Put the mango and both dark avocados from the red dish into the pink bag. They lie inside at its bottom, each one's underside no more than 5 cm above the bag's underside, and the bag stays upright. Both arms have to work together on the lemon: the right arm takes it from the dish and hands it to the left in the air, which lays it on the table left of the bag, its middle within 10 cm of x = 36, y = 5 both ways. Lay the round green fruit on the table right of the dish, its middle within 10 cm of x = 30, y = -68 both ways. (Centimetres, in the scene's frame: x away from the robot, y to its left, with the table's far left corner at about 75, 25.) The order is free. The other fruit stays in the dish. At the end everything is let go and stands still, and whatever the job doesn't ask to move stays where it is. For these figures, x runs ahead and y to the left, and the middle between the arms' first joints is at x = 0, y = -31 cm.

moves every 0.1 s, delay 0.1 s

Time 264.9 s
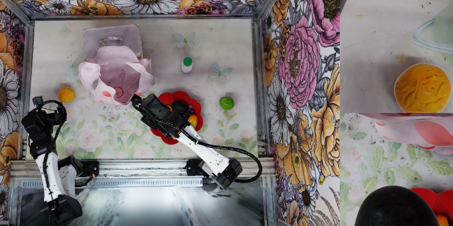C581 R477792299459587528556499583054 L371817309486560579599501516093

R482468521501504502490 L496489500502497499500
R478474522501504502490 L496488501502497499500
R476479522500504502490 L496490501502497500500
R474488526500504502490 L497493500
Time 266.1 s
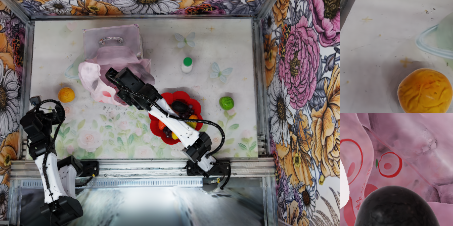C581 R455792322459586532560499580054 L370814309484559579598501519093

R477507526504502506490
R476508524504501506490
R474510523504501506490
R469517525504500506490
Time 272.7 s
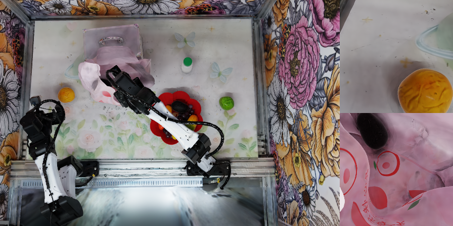C581 R457789318466587537579506561066 L370814309484559579598501519093

R545489470495524497500
R541493474496521497500
R542496473496522497500
R544499473496523498500
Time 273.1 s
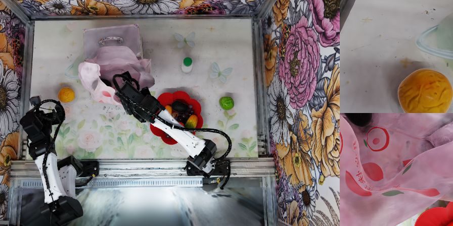C581 R466788310475590537590508543066 L370814309484559579598501519093

R541501476496521497500
R542502476496522498500
R542504475497523498500
R539506477497520497500
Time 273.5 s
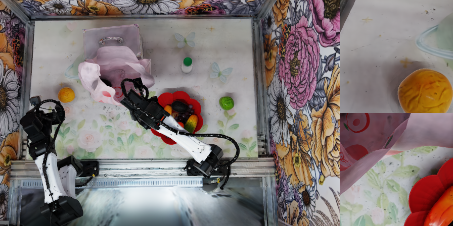C581 R475791302484593534597508525066 L370814309484559579598501519093

R540507477497521497500
R540509477497523497500
R538510479498521497500
R539511478497521497500
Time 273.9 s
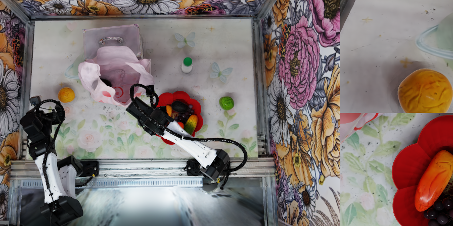C581 R483797295492595530600507506066 L370814309484559579598501519093

R540512477497522497500
R537509480498520497500
R537510478498521497500
R536510479498520497500
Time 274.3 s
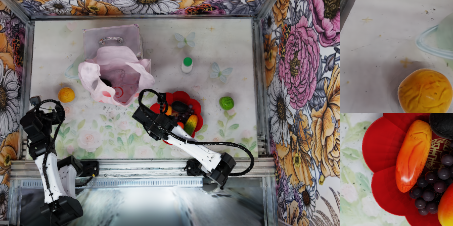C581 R490802290497596526599505490066 L370814309484559579598501519093

R536511479498519496500
R528505486499514497500
R525503487499513497500
R524503487499511497500
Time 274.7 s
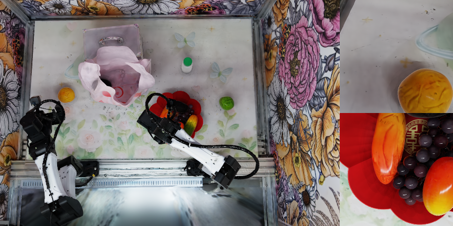C581 R496806285502597523597504475066 L370814309484559579598501519093

R526504486499511497500
R524503487499509497500
R522501488499508497500
R520500489499507497500
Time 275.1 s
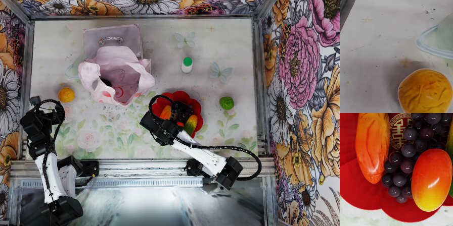C581 R499809283504598521594503466066 L370814309484559579598501519093

R520501489499506497500
R521501488499506497500
R521501488498506497500
R519499490499505497500
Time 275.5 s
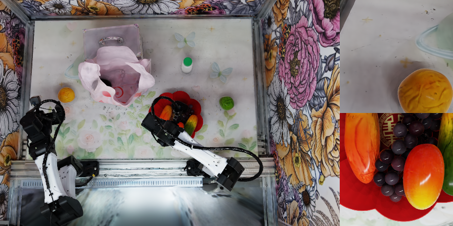C581 R501810281506598520592502462066 L370814309484559579598501519093

R517498492499504497500
R516497493500503497500
R516496493500502497500
R516496493500502497500
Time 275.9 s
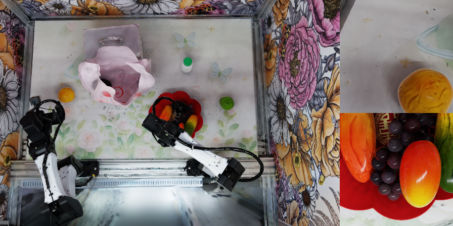C581 R501811281506598519592503460066 L370814309484559579598501519093

R516496493500502497500
R514497494500501497500
R510499497500501497500
R506500500500500497500
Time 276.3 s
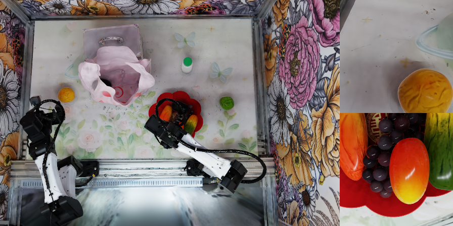C581 R504809279507598518591501459066 L370814309484559579598501519093

R503500501
R501500502
R500500502
R500500502
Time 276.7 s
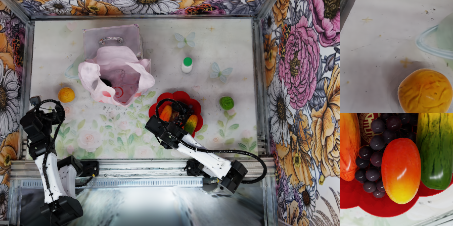C581 R505809279508598518591500459066 L370814309484559579598501519093

R499500502
hold
hold
hold
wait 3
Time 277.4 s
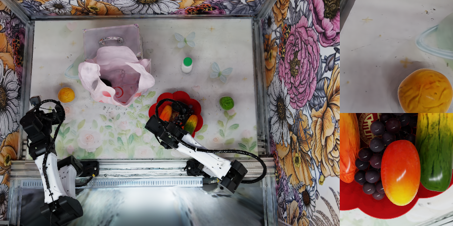C581 R505810279509598518591500459066 L370814309484559579598501519093

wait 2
R499508502499500499500
R500517504498500497500
R502531506497500494500
R504540507497500493500
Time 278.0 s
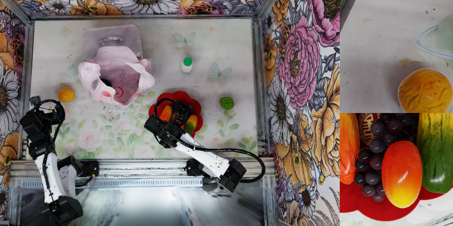C581 R505813280512598517591496459066 L370814309484559579598501519093

R503536507498500494500
R501531507
R501526507
R503524506
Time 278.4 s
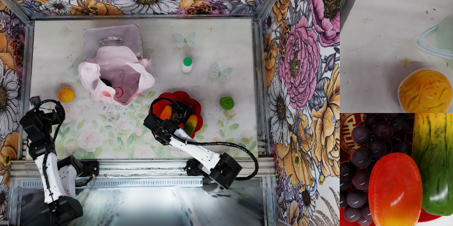C581 R507824281518597514590490459066 L370814309484559579598501519093

R502521506
R501517505
R501515504
R502514503
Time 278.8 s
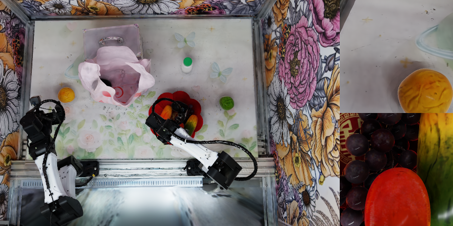C581 R507829282517597515590490458066 L370814309484559579598501519093

R502513502
R503513502
R503512502
R503510501
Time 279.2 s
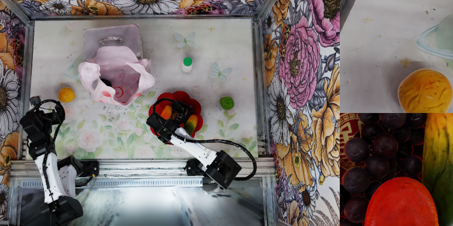C581 R508832283516597515591491459066 L370814309484559579598501519093

R502507501
R503505500
R503505499
R504504499
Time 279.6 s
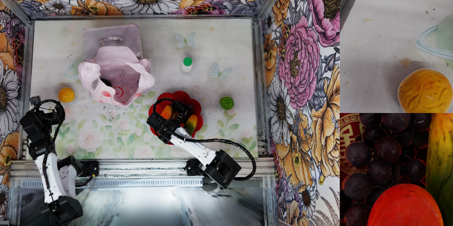C581 R507833283516598515591492459066 L370814309484559579598501519093

R504504498
R503503499
R502502499
hold
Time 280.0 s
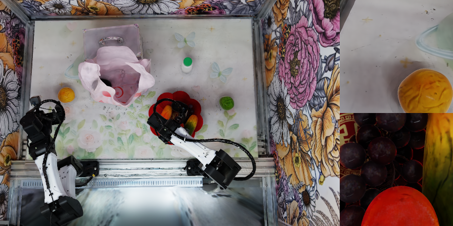C581 R508834283517597515591491459066 L370814309484559579598501519093

hold
R500500500499500499460
R500500500499500500460
R500500500499500500460
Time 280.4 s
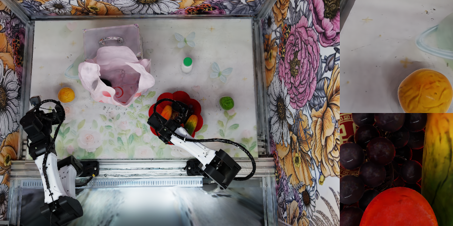C581 R508835283517597515591490459046 L370814309484559579598501519093

R499499500500500500460
R499499500500500500460
R499499500500500500460
hold
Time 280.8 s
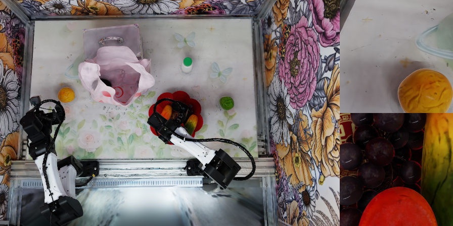C581 R509835283517597514591490459042 L370814309484559579598501519093

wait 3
R499493500501498500490
R499488500501496501490
R498474501503491502490
R498461502505485503490
R491447506507480504490
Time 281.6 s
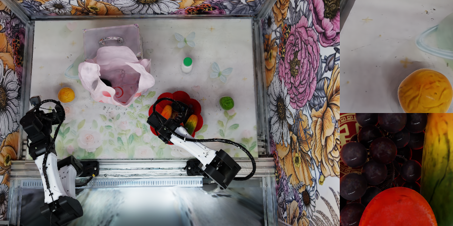C581 R508830284516597516593491464042 L370814309484559579598501519093

R485441509508476504490
R476442514508473502490
R471446517508472501490
R466449520508471501490
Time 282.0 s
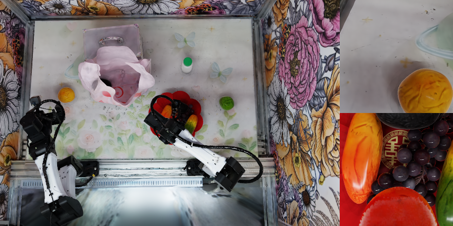C581 R501813288505596527598500482042 L370814309484559579598501519093

R462453522508471500490
R460454523508471501490
R458453523508471501490
R456455524509471502490
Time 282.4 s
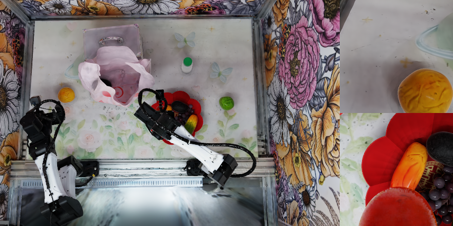C581 R488795297494593536599502512042 L370814309484559579598501519093

R454459525508470502490
R456470523507472502490
R458479522505475502490
R461485521504477503490
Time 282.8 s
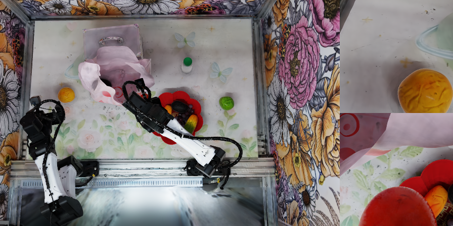C581 R474784306483590541593501537042 L370814309484559579598501519093

R462491524504478504490
R462495527505478505490
R462498527506479506490
R461503530506479507490
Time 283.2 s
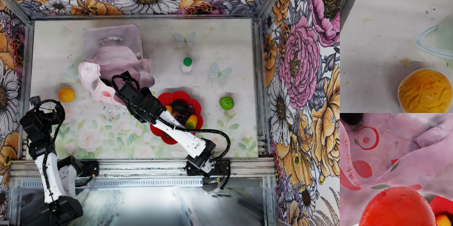C581 R467783312477589539586499551042 L370814309484559579598501519093

R460507532507478508490
R461509534507479509490
R462514533507480509490
R463518531506482508490
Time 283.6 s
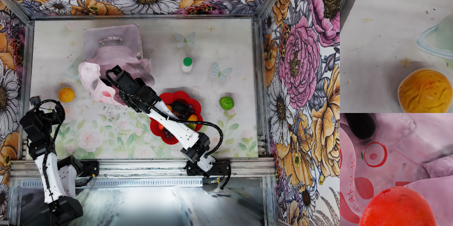C581 R459790323469588537575498567042 L370814309484559579598501519093

R464523530505483507490
R468530527502485505490
R471534524500487504490
R473535522499489503490
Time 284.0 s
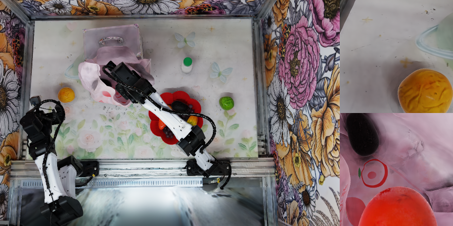C581 R453799330466588534567498574042 L370814309484559579598501519093

R477521516500492505490
R477519516501493505490
R478519517501494505490
R477526520500494504490
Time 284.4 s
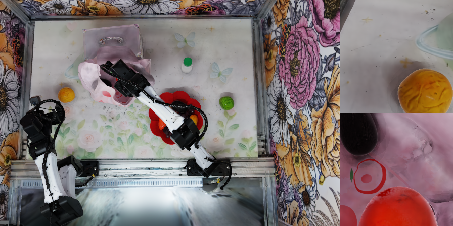C581 R450811333468590528562498578042 L370814309484559579598501519093

R479523517500495504490
R481527515499495504490
R481527514500495504490
R478529516501495505490
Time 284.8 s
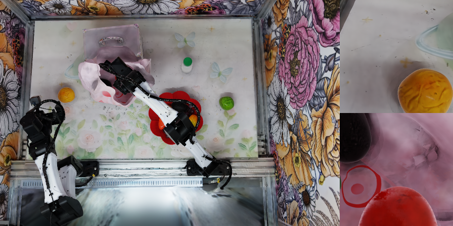C581 R448822337470592525560498580042 L370814309484559579598501519093

R480523514501496505490
R481523512501497506490
R481519511502497507490
R481517511502497508490
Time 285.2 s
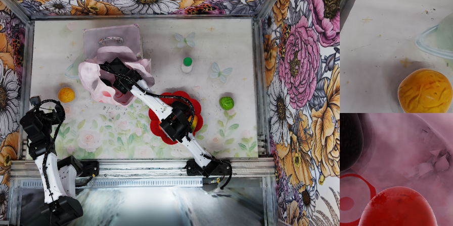C581 R445833340471593523558498581042 L370814309484559579598501519093

R484521509501497507490
R487521506500498505490
R489520505500498505490
R489516504500498505490
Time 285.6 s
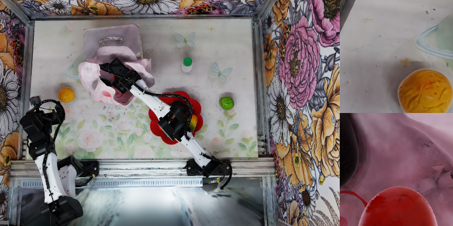C581 R444837342470592524558498581042 L370814309484559579598501519093

R489514504500498505490
R489513504500498505490
R490514503500498505490
R490513502500498505490
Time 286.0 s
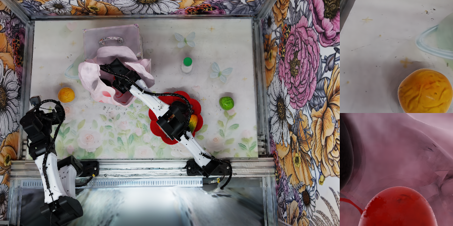C581 R443840342470592524558498581042 L370814309484559579598501519093

R491512502500498505490
R490510502500498505490
R491508502500498505490
R491507502500498505490
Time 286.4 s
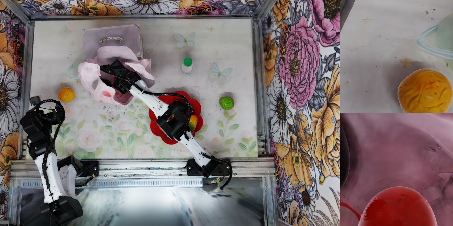C581 R443842342469592525558498581042 L370814309484559579598501519093

R492507501499498504490
R492506501499498504490
R492505501499498504515
R492504501499498505515
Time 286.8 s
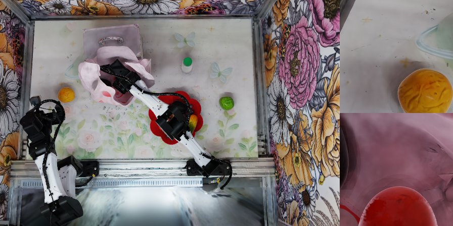C581 R443843342469592524558498582043 L370814309484559579598501519093

R492502501500498504514
R494501501500499503500
R497502500
R499503499
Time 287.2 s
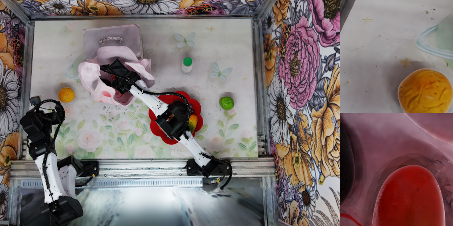C581 R441843343465591524557500582055 L370814309484559579598501519093

R501502499
R501502499
R501501499
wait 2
R501496500
R501491500
R502477499
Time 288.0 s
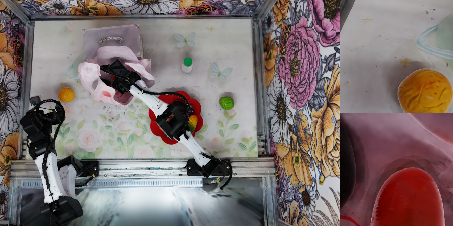C581 R441844343466591523557500582055 L370814309484559579598501519093

R503462498501501501500
R506445496503502503500
R511433492503502504500
R516416486506503506500
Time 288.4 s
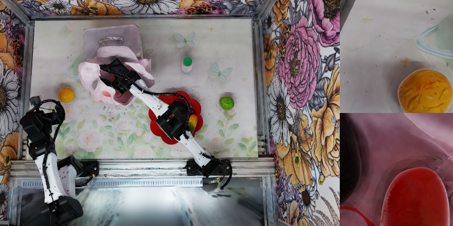C581 R442839341467592522557501582055 L370814309484559579598501519093

R513422490506503507500
R515420487507505508500
R516425483507506508500
R521427476505506507500
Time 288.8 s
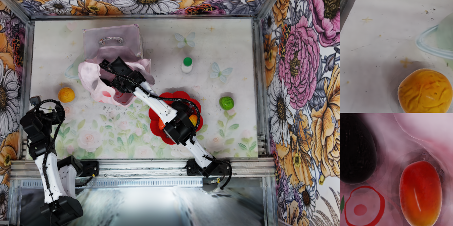C581 R444821339462588527558500582055 L370814309484559579598501519093

R523422471506506506500
R523418469507505506500
R528426461505503503500
R532437454502501499500
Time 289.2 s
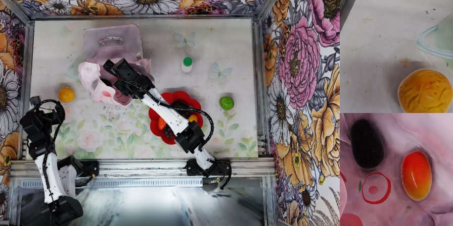C581 R451799331457584533561500579055 L370814309484559579598501519093

R537455454499499495500
R539468456498498493500
R538476460498498492500
R540483460499497492500
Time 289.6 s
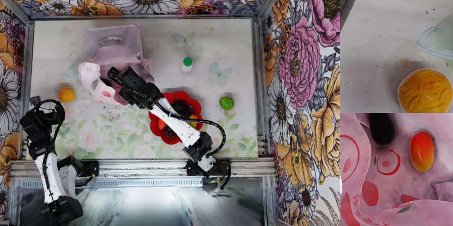C581 R459790320460587530560500580055 L370814309484559579598501519093

R541488460499495492500
R541490462500495492500
R542494468500495493506
R543500474501495493506
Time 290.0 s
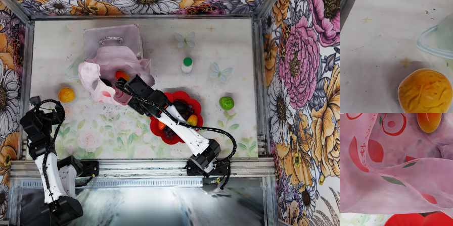C581 R470790309467591524556499583057 L370814309484559579598501519093

R541504478501495493500
R540509487501495493505
R539512495501494494505
R538514499501494494500
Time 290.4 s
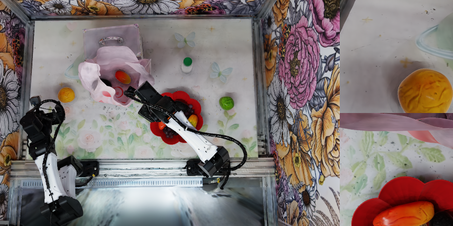C581 R482797303475595518552497586063 L370814309484559579598501519093

R536515503502494495506
R532514505502493496506
R532515506502492497500
R520505504503493499500
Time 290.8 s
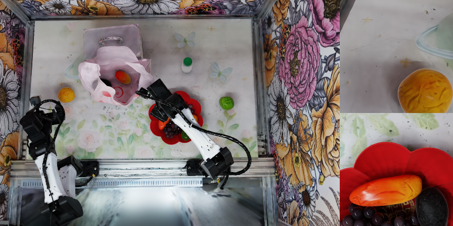C581 R494806305483598514549496587067 L370814309484559579598501519093

R520507503503493499505
R522508504503493499505
R527514503502493498500
R522508503502494498500
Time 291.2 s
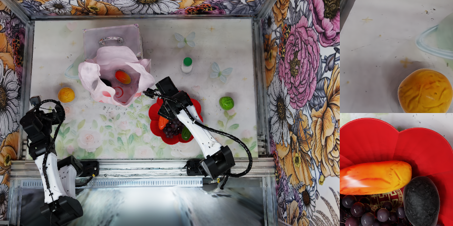C581 R502814307486598511545497589071 L370814309484559579598501519093

R517504503503494499500
R514501503504494499500
R514503502503495498500
R514502501502496498500
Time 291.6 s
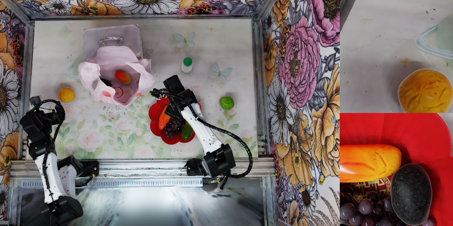C581 R507818308488599510541496591071 L370814309484559579598501519093

R512500501503497499500
R511500500502497498500
R511500499502497498500
R510498500502498498500
